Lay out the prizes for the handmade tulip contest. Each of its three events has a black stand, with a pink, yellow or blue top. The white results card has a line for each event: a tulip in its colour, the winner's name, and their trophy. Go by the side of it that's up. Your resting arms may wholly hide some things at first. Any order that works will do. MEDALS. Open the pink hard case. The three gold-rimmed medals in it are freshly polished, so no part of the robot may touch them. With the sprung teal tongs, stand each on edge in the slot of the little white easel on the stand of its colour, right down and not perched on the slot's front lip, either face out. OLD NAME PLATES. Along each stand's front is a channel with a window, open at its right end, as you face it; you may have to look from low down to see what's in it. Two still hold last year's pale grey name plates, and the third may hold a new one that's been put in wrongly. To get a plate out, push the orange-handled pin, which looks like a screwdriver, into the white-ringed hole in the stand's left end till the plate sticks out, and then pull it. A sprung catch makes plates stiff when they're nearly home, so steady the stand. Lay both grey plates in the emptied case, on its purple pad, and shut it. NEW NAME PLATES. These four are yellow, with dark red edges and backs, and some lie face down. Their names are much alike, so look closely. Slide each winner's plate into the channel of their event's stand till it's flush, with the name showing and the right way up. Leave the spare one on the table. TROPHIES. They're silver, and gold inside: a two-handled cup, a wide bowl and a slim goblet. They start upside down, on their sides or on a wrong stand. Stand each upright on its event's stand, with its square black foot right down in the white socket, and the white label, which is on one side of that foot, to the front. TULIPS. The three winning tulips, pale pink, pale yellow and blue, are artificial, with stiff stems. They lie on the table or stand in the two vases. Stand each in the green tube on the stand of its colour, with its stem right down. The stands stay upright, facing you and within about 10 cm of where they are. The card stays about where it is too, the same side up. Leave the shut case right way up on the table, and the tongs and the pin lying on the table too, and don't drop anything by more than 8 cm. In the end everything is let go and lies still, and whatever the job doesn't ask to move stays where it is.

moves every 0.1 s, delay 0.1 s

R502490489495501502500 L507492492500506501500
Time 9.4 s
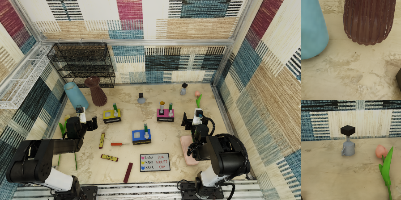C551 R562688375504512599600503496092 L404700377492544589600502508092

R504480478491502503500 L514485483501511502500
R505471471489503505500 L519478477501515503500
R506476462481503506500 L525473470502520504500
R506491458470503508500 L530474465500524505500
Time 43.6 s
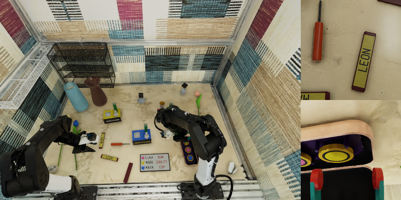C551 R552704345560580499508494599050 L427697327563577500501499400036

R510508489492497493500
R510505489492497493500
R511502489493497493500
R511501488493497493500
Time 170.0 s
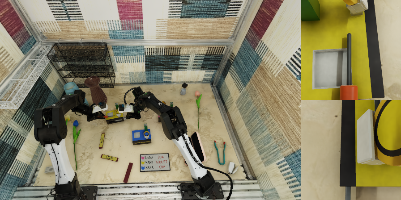C551 R461715384433573487480499598004 L425709383561578511516501401013

R534501509500505492500 L494504498
R536501509500505491500 L495504498
R537500510500505491500 L495504498
R536500510500505491500 L495504498
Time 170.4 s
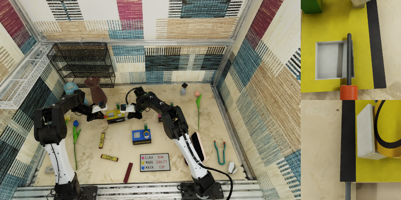C551 R463715384433573487479499598004 L424709383561578512517502401013

R535500510500505491500 L495504498
R534500510500505491500 L495504498
R532500509500505491500 L495504498
R530500509500505491500 L496503498
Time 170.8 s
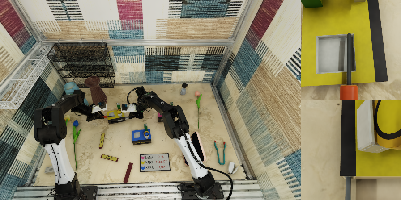C551 R465715385433573487479499598004 L423710383560579512517501402013

R525498508501505492500 L502500498
R525498508501505492500 L502500498
R525498508501505492500 L502500498
R525499508501505492500 L502500498
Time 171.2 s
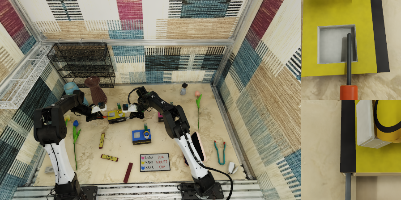C551 R466715385434573486479499598004 L423710383559580512518501402013

R524498508501505492500 L501500498
R524498508501505492500 L501500498
R524498508501505492500 L501501499
R524498509501505492500 L501500499
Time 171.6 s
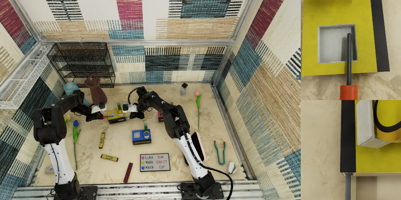C551 R466715385434573487479499598004 L423710383559580512518501402013

R524498509501505492500 L501500499
R524498509501505492500
R524498509501505492500
R500500500500500500500
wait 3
R501500501500500500514 L503497498500500500506
R501500501500500500509 L506493498
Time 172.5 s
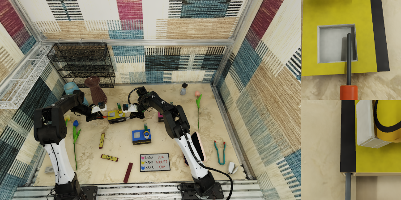C551 R467716385434574487480500598006 L423710383559580511517501402013

R494495500501499500500 L508490497
R483484500504498502500 L509487497
R480484500504498500500 L509487497
R477483501505497500500 L508487498
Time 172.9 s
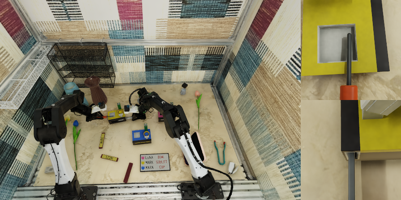C551 R469719384439578485481504598013 L423710383559580511518501402013

R474482500505497500500 L507487498
R473482497504497501500 L507487498
R476482497503497502500 L507487498
R480482498503498504500 L507487498
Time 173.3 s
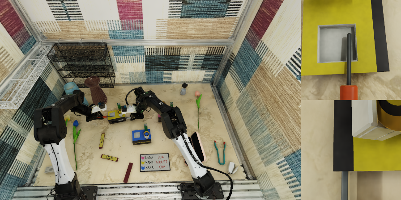C551 R466719385442580486480503598013 L423710383559580511518500402013

R483481499503498505500 L506488498
R484481499503499505500 L506489499
R484481499503499505500 L505489502502500497500
R484482499503499505500 L505490503503500496500
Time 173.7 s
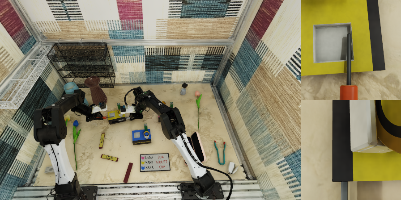C551 R466719385443581485479503598013 L423710381556582509518499402013

R485482499503498506495 L505491504503500496500
R487482500503498506495 L505492505504500496500
R491483503503499505495 L505492506504500496500
R494484505503500505495 L504494506504500496500
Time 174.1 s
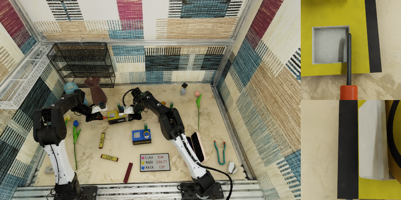C551 R463719383444581485478503598006 L423709380556582509518498402013

R495486505502500505495 L503496507503500497500
R496488504502500504500 L501497506503500498500
R496488504502500504500 L500499505
R496488503502500504500 L499499504
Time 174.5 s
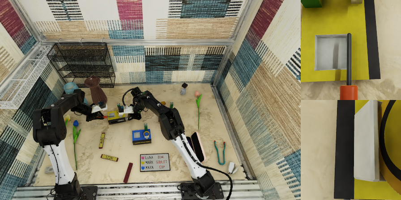C551 R463718383443581485478503598003 L424707381559580510518500402013

R494489503502500504506 L499500503
R492490502501500503500 L499500502
R491490501
R489491500
